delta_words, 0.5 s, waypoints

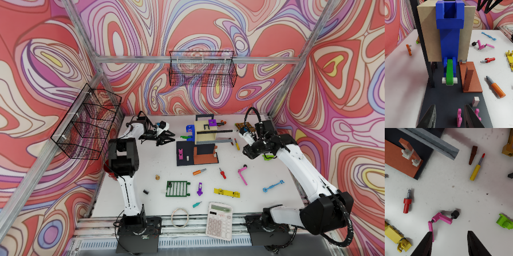R 289 697 429, -18 90 40, 84 -7 54, 38. L -107 727 533, 96 28 8, 8 0 -100, 31. Camera 890, 1 77 64, 100 -1 0

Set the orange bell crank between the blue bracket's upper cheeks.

R left 110 down 31 near 26 tipnear 13 ccw 34 tipright 8 open 1 L right 0 open 1
